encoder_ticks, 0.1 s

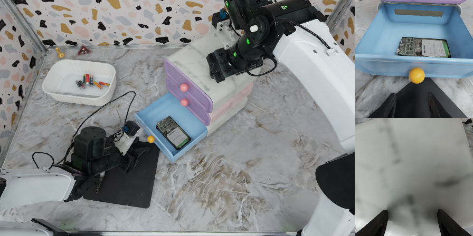R joints 25 112 118 -71 0 0, 414 -111 242, 39 19 -90, 43 -90 0, 66. L joints -23 87 16 34 20 13, 282 126 42, 58 -60 -56, -71 -70 2, 44. Camera 7 -5 697, 50 3 -87, 3 -100 -2
2332,3320,3387,1243,2045,2043,66,1791,3036,2233,2430,2270,2192,44

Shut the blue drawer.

2333,3322,3380,1232,2049,2043,66,1753,3106,2266,2530,2259,2184,43
